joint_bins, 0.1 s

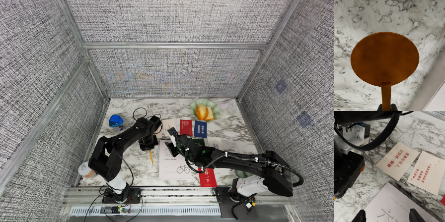R joints 64 83 51 -2 19 13, 240 45 178, 66 55 -52, 64 -77 0, 46. L joints -29 96 67 -66 1 -46, 237 168 83, -6 2 -100, 29 -96 -4, 6. Camera -128 68 889, 64 -1 -77, -1 -100 0

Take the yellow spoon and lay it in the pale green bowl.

128 128 128 128 128 128 123 129 134 142 122 128 121 0
